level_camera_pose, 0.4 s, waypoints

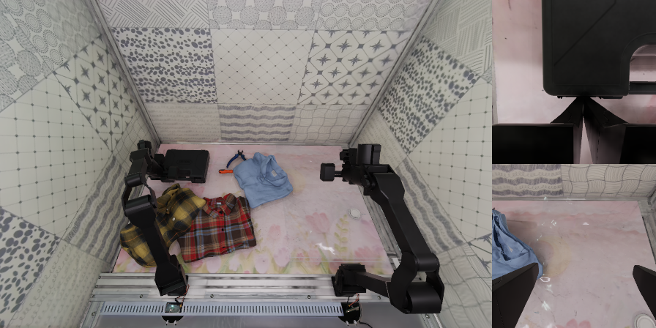R 357 599 464, -2 68 73, 100 2 1, 86. L -399 810 565, 0 96 27, 100 1 -2, 0. Camera 868, 1 78 63, 100 -1 0
R589650366498568573600502501086 L400702391500596527600501498000

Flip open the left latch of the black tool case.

L400704387500596526600500499000
